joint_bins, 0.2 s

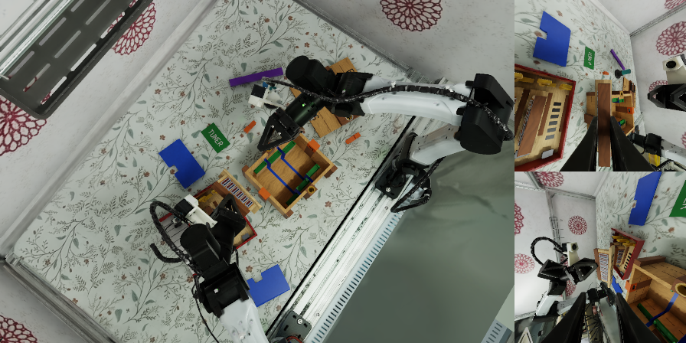R joints 14 87 57 -11 -56 53, 328 -75 209, 21 91 -36, -3 -36 -93, 38. L joints -22 82 50 -10 29 -39, 324 80 166, 41 -70 -58, -15 -68 72, 16. Camera 219 106 985, 11 -15 -98, -81 -59 0

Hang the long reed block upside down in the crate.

132 127 109 177 129 159 123 131 127 114 165 141 97 0
